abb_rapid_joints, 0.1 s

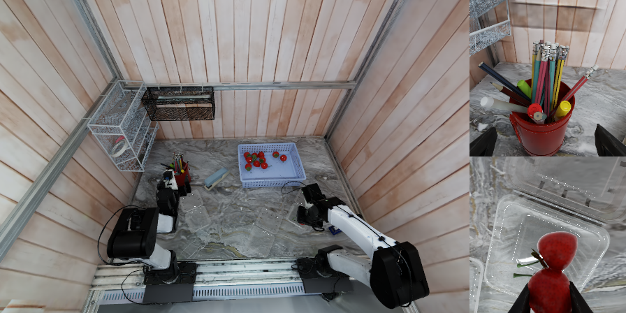R joints 12 64 32 -46 0 29, 184 -265 50, 18 5 -98, -27 -96 -9, 35. L joints 0 89 14 65 -3 -4, 377 316 130, 98 6 -17, 7 -100 4, 94. Camera -125 51 900, 63 -2 -78, -3 -100 -1
T_ROB_R: MoveAbsJ [11.9,63.7,31.7,-46.3,-0.4,28.6], vmax, fine, tool0;
T_ROB_R: g_MoveTo 34.5;
T_ROB_L: MoveAbsJ [0.4,88.7,14.1,65.2,-3.4,-3.5], vmax, fine, tool0;
T_ROB_L: g_MoveTo 94.0;

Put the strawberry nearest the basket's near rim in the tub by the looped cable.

T_ROB_R: MoveAbsJ [11.6,64.4,31.8,-45.4,-0.5,28.4], vmax, fine, tool0;
T_ROB_R: g_MoveTo 31.2;
